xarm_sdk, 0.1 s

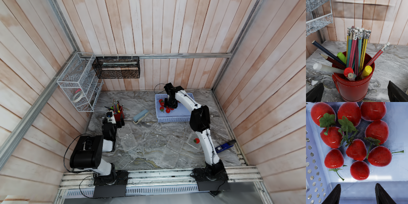R 484 -97 76, 18 9 -98, -10 -99 -11, 53. L 377 316 130, 98 6 -17, 7 -100 3, 94. Camera -125 51 900, 63 -2 -78, -3 -100 -1
right.set_servo_cartesian([483.7, -97.3, 75.6, -173.8, -9.9, -7.1])
right.set_gripper_position(476)
left.set_servo_cartesian([376.7, 315.6, 130.4, 168.6, -79.8, 15.3])
left.set_gripper_position(850)

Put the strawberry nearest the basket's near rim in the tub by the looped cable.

right.set_servo_cartesian([486.6, -97.2, 49.9, -173.8, -10.1, -7.2])
right.set_gripper_position(485)
left.set_servo_cartesian([376.8, 315.6, 130.5, 168.6, -79.8, 15.3])
